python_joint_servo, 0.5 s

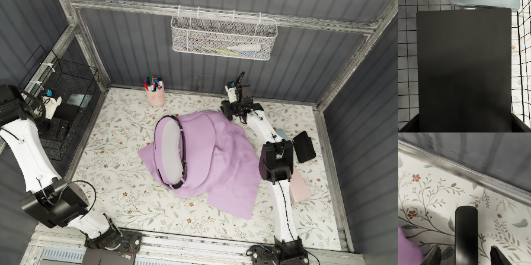R joints 16 149 132 -27 -6 -6, 637 -93 82, 64 31 -70, 43 -90 -1, 48. L joints 41 92 105 -76 11 44, 297 523 289, 45 15 -88, -5 -98 -19, 79. Camera -97 4 971, 53 3 -85, 10 -100 3
right.servo_j([0.283, 2.596, 2.306, -0.478, -0.112, -0.107])
right.gripper.move(0.048)
left.servo_j([0.723, 1.608, 1.830, -1.326, 0.195, 0.774])
left.gripper.move(0.079)

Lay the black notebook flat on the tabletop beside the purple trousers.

right.servo_j([0.283, 2.598, 2.312, -0.455, -0.109, -0.104])
right.gripper.move(0.047)
left.gripper.move(0.071)
